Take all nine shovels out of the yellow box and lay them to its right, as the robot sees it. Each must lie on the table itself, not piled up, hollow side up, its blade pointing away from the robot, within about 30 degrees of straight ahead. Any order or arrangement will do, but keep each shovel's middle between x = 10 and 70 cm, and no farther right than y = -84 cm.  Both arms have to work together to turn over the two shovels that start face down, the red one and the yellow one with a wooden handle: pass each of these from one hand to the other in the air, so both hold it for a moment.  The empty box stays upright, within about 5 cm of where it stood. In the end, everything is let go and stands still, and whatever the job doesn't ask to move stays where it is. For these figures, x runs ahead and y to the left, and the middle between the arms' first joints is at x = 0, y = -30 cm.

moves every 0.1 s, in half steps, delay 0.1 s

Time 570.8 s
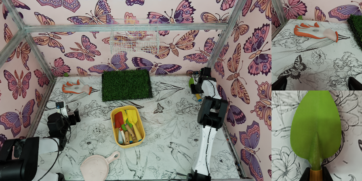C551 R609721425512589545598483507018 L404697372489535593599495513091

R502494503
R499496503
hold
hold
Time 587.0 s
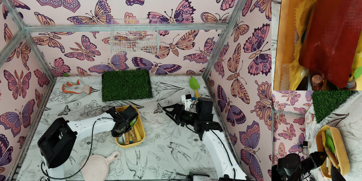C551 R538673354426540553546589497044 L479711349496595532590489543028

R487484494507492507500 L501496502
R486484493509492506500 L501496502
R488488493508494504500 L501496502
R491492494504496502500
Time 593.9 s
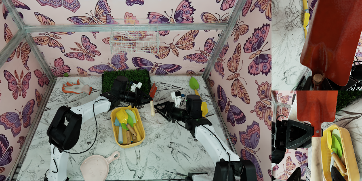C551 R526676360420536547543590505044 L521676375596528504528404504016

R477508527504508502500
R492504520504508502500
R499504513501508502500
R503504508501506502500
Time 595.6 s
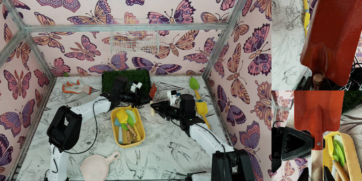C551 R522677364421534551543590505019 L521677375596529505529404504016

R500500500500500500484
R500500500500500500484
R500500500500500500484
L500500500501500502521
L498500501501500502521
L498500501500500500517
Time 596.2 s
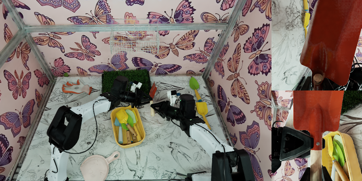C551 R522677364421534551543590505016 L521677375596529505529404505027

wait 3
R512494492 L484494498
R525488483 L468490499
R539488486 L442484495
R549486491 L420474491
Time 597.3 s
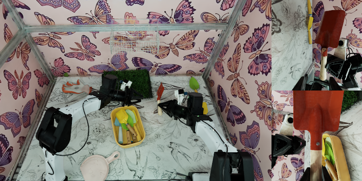C551 R534677368425542551551586503016 L506675375595531508531405505036

R606546583492490426490 L468518471491480544500
R616562581486490418490 L464524471490472557500
R621566578484488415490 L460528469491466566500
R626564577485488412490 L452530472493462572500
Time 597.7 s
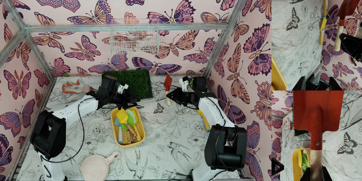C551 R549682385442564550575566503016 L502678371586550514548413513036

R627560576485488412490 L444538470490460576500
R630556577483490413490 L438544472489458577500
R621552566484492417490 L432546470487454578500
R613548555481494421490 L429548468487452578500
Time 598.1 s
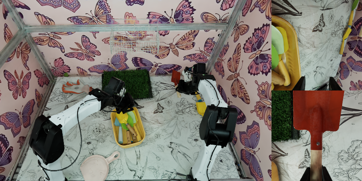C551 R568690402472584546595530504016 L498682366560576524572435525036

R593544535483496432490 L430550470487452578500
R574536525483496439490 L428558471486452577500
R559532513486496454490 L427564474485456572500
R547528517488496467490 L427558474485458568500
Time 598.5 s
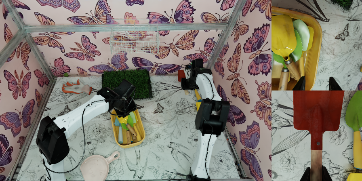C551 R582697411500591541600498504016 L493685362528591529583461541036

R537546516487496480490 L436544475488464558500
R531564518485496488490 L442532478492468549500
R523576506484498494490 L450524478493476540500
R514580496483498499490 L457518483493480533500
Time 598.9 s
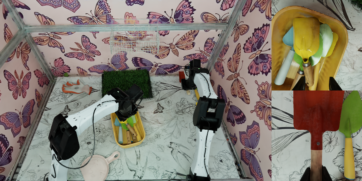C551 R587704415508593537599489506016 L488690359502596527583483554036

R509562492487500499490 L467514486495486525500
R508548494494500499490 L473512489496490519500
R508540494 L476510489496492515500
R508540494 L480510492497494514500
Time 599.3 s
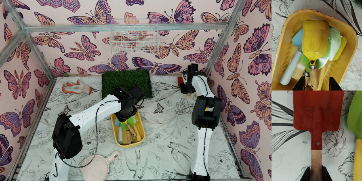C551 R587714415508594532599489508016 L486691358494596526581489558036

R509522499 L483510492498494511500
R510512501 L487510492497496509500
R509508499 L491506494497498507500
R508510494 L495504496
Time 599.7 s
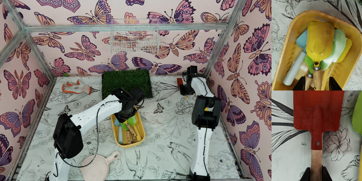C551 R587717415508594533599489508016 L484691357490596525580493560036

R509510492
R508510490
R506510491
R504510492
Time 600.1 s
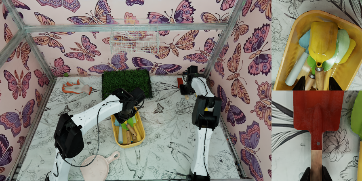C551 R588717416508594533599488508016 L483692357488596524580495560036

R502510492
R500506493
R499500496
hold
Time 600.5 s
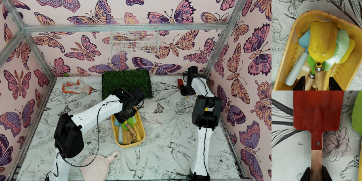C551 R588718415509595532599488508016 L483692357488596524580495560036

hold
hold
hold
hold
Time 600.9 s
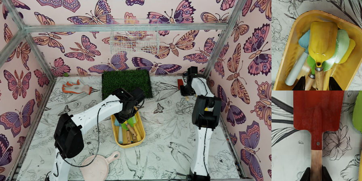C551 R588718414508595531599489508016 L483692357488596524580495560036

R499498503500500500528 L507514496502498503500
R499498503500500500528 L513528491504496509500
R499480503500500500522 L522548486507492514500
R499464503 L523564485507488522500
R498432501504500499500 L515562490508488519500
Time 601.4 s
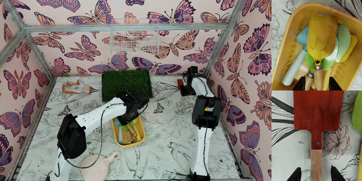C551 R588717414509595531599489508043 L487696355484595526580497560036

R497412495507500500500 L507554496509488513500
R488404482509500499500 L497542502507490507500
R481388474513500498500 L492542506505492504500
R474386472516500506500 L489546502503496505500
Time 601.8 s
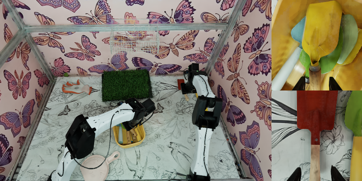C551 R588711414509595531599488508043 L490703353478594528578499563036

R473402470515502512500 L490548499501496504500
R456422455511504531500 L490536499
R440436442508506548500 L491526501
R413432416509506568500 L490518499
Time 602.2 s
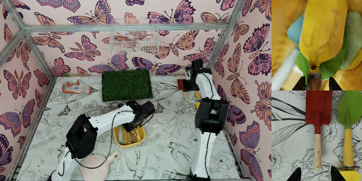C551 R585699408504593535600493507043 L490707354478593529577499563036

R399418402514508579500 L488518496
R387410390519510586500 L485518496499498506500
R378402396522510591500 L485518496497498507500
R373404399523508593500 L488514496
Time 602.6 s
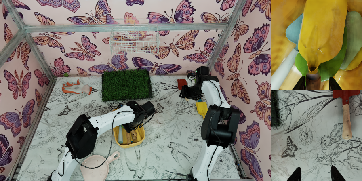C551 R572693389474590536596528500043 L490708354478593529577499564036

R374408401521508594500 L493506500
R378410403520508592500 L493502500
R385408406521506589500 L494500499
R396410420520506580500 L496502498
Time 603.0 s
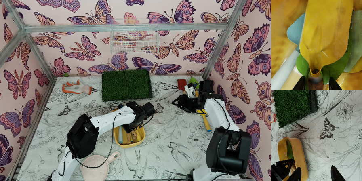C551 R555686370443570544576564496043 L489709353476593528577500564036

R406414428520504573500
R420422445518500563500
R429430451517498554500
R447438468513496542500
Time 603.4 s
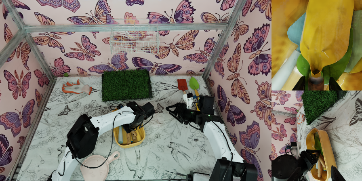C551 R542679357428547551552585495043 L489709353476593528577500564036

R459448474512496533500
R474456486512496521500
R481468489511494512500
R484472491510494508500
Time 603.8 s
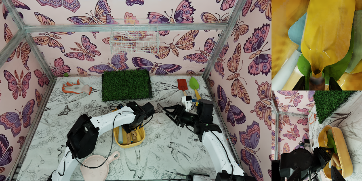C551 R538674355423535553539592496043 L489709353476593528577501564036

R484478491509492506500
R483480489509492506500
R485480488509492503500
R489484491508494502500
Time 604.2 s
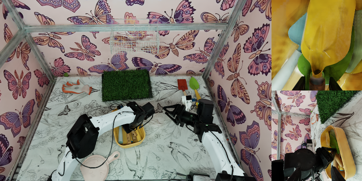C551 R537673355422533553538593498043 L489709353476593528577501564036

R493490493506496501500
R496498498
hold
hold
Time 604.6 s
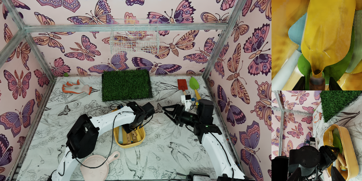C551 R536671354420531552537593502043 L489709353476593528577501564036

hold
hold
L500500500500500500465
L500500500500500500465
L501500502502500499480
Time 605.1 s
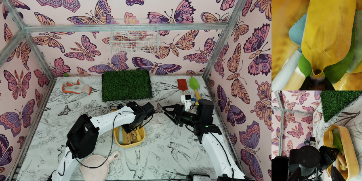C551 R536671354420531552537593502043 L489709353476593528577501564021

L501500502502500499480
L501500502502500499480
hold
hold
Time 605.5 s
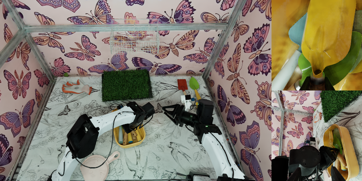C551 R536671354420531552537593502043 L489709353476593528577501564021

hold
L500482500
L500464500
L500428500503500498490
L501394502507500493490
L507368507514500486490
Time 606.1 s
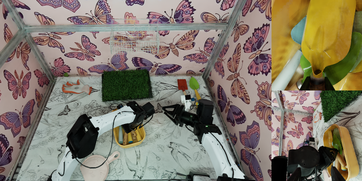C551 R536671354420531552537593502043 L488707353475593527577502564021

L511356509518500481490
L520366516520500480490
L530384523519500482490
L529416519515508476490
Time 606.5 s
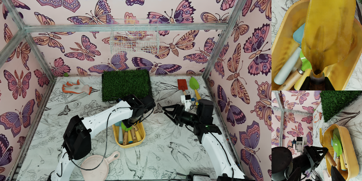C551 R536671354420531552537593502043 L491693355481593533576493564021

L526440514513514470490
L528456513512524456490
L545444521516534437490
L564426539522540418490
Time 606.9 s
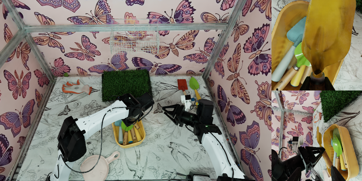C551 R536671354420531552537593501043 L492691355492593536579484560021

L581416550526544409490
L600414553530548404490
L612414553530552404490
L616408552531554402490
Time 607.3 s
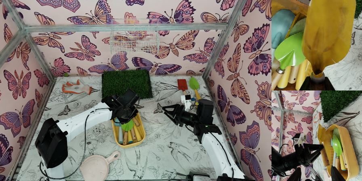C551 R536671354421531552537593501043 L495690359528588537576455548021

L616396552535554400490
L611384551537552401490
L608382546540552401490
L599388540538550410490
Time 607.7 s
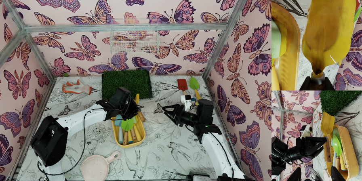C551 R536671354420531552537593501043 L505689367565568534559426533021

L589402532535546419490
L573406523530540430490
L562404517530536437490
L545404511528530448490
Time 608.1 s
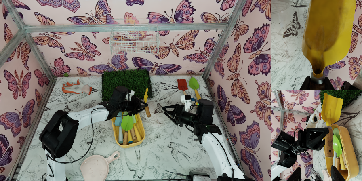C551 R536671354420531552537593501043 L515688373587542526538410520021

L536408507526524456490
L525412505524518465490
L519416504524514472490
L515424504522512478490
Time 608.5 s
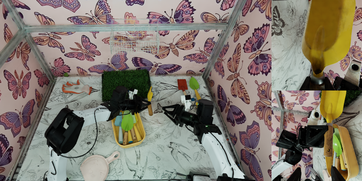C551 R536671354420531552537593501043 L519685374593529522527405515021

L512432504521510481490
L512436504519510482490
L511436505519510482490
L511442505516508485490
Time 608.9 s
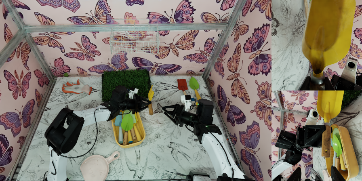C551 R536671354420531552537593501043 L520683374595525520523403512021

L509452506514506488490
L507468503510502493490
L503486501505502497490
hold
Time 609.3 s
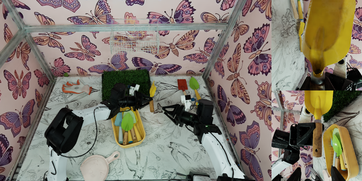C551 R536671354420531552537593501043 L521677375596519519518402506021

hold
hold
hold
R485504510
R471510522499498496500
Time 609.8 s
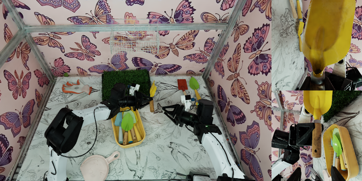C551 R536671354420531552537593501043 L521676374597518518518402505021

R456516534498498494500
R450514548500502493500
R454502554506504494500
R459488558512508497500
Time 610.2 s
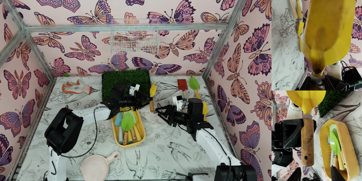C551 R527679356419537546540591497043 L521676374597519519518402505021

R472480555514510500500
R475482545513508501500 L507500493
R483480533509506503500 L517496482
R488476525508504502500 L521494474501508497490
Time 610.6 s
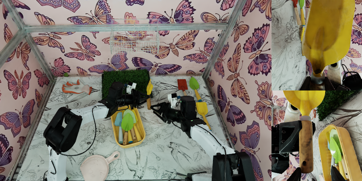C551 R523680361421538548542591498043 L517678379595520524519402506021

R491474518508502502500 L523490470499510496490
R491476518508502502500 L523490470499510496490
R496478515507502503500 L513492480501508497490
R501476516507504503500 L484496515
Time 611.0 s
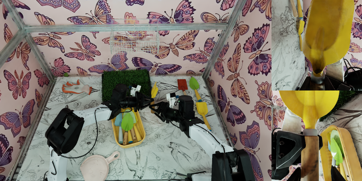C551 R521680362421538548542591498043 L524677372597519516518402505021

R500476514508502502500 L472500533500490500490
R501480512507502503500 L477502527500490500490
R501490504 L490502514500494500490
L498502504
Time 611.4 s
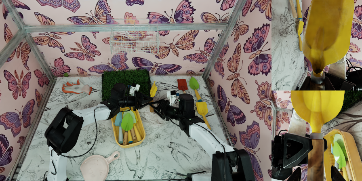C551 R521677364421535551541591501043 L521676374597518518517402505021

hold
R501504497
R501504497
R501504497
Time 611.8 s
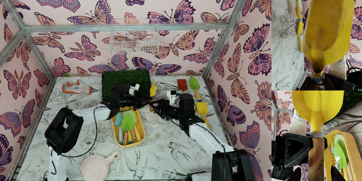C551 R521677364421535551541591501043 L521676375597518519517402505021

R501504497
R501504497
R501504497
R501504497
R501504497
R501504497499500498460
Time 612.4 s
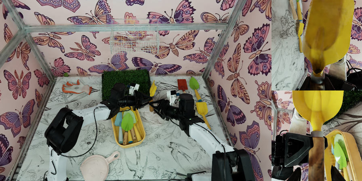C551 R521677364421535551541591501043 L521677375596518519518402505021

R499504498499500498460
R499502498500498500479
R499502498500498500479
R499502498500498500479
hold
L500502500499500503525
L500500500499500503525
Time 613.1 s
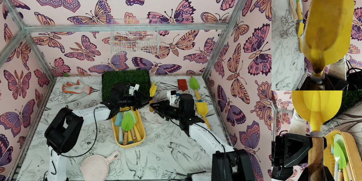C551 R522677364421535551541591500021 L521677375596518519517402505022

L500500500499500503522
hold
hold
hold
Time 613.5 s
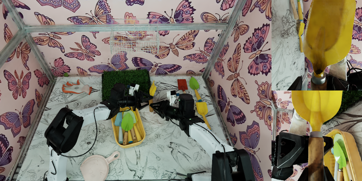C551 R521677364421535551541591500021 L520677375596519519518402506045

L500496500
R513494491 L484490498
R525490483 L471486496
R538490489 L441482487
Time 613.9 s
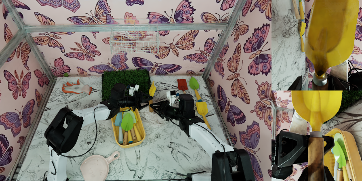C551 R522678363421536549541591499021 L520677375596520520519402506045

R547484498 L416486482
R543490510502498484490 L410494480
R534494518502494470490 L419500479501504502500
R542502544501490451490 L420510474505502518500
